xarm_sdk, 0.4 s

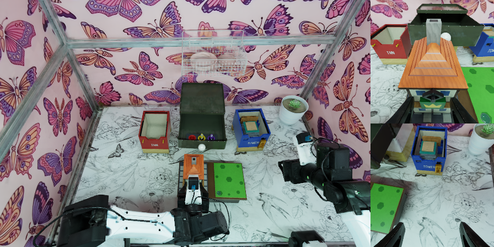R 233 -280 256, 71 10 -70, 14 -99 0, 71. L 197 49 167, 95 -4 -30, -4 -100 0, 46. Camera -123 71 906, 64 0 -77, -1 -100 -1
right.set_servo_cartesian([232.5, -280.3, 255.7, 179.8, -45.7, 8.4])
right.set_gripper_position(650)
left.set_servo_cartesian([196.7, 48.6, 167.0, 179.3, -72.8, -1.6])
left.set_gripper_position(420)

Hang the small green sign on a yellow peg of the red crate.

right.set_gripper_position(644)
left.set_servo_cartesian([196.7, 47.9, 167.3, 178.4, -73.1, -0.9])
left.set_gripper_position(231)
